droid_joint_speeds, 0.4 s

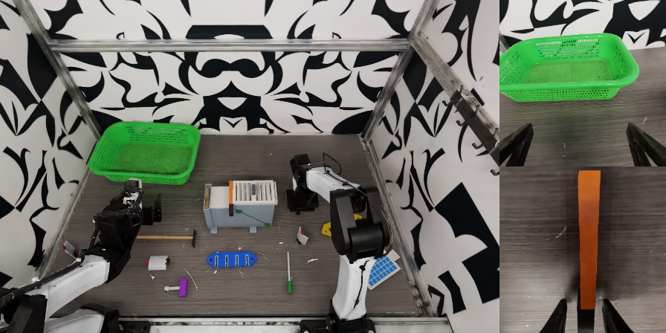R joints 10 114 77 -47 1 9, 380 -239 17, 11 0 -99, 2 -100 1, 31. L joints -12 69 20 32 -11 3, 356 259 141, 95 -1 -31, -4 -99 -10, 90. Camera -108 -57 884, 62 -1 -79, -1 -100 1

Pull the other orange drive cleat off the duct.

[0.04, 0.00, 0.75, -0.63, 0.00, 0.04, 0.65, 0.00, 0.00, 0.00, 0.00, 0.00, 0.00, 0.00]
